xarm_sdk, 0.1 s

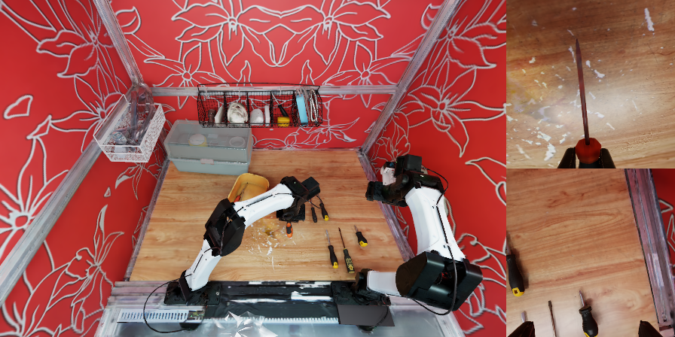R 292 -394 215, 41 -11 -91, -24 -97 1, 70. L 250 -61 114, 9 -6 -99, -15 -99 5, 16. Camera -124 78 890, 64 1 -77, 0 -100 -1
right.set_servo_cartesian([292.2, -393.7, 214.6, 179.6, -24.8, -14.0])
right.set_gripper_position(639)
left.set_servo_cartesian([250.4, -61.3, 114.0, 177.3, -5.6, -8.3])
left.set_gripper_position(149)

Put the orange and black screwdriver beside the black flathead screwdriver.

right.set_servo_cartesian([292.3, -393.6, 214.3, 179.6, -24.8, -14.0])
left.set_servo_cartesian([225.9, -92.6, 108.2, 178.0, -4.8, -5.7])
left.set_gripper_position(0)
